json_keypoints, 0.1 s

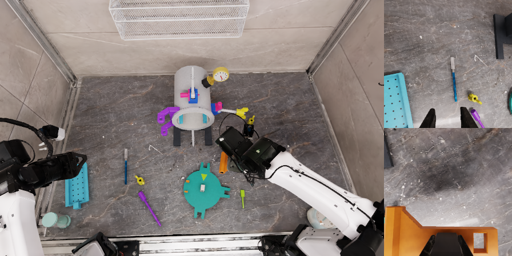R 259 -148 130, 30 -13 -94, -22 -97 6, 24. L 260 364 205, 55 -25 -80, 0 -95 30, 24. Camera 33 30 838, 45 -2 -89, -4 -100 0
{"right": {"points": [223.0, -132.9, 243.3, 264.2, -127.2, 128.7, 254.6, -169.7, 131.5]}, "left": {"points": [193.9, 394.4, 300.3, 260.0, 343.2, 211.4, 259.9, 385.1, 198.0]}}

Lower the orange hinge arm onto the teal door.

{"right": {"points": [218.0, -95.6, 247.9, 266.9, -98.4, 137.2, 258.9, -130.1, 139.3]}, "left": {"points": [194.2, 394.6, 300.1, 260.1, 343.3, 211.1, 259.9, 385.2, 197.7]}}
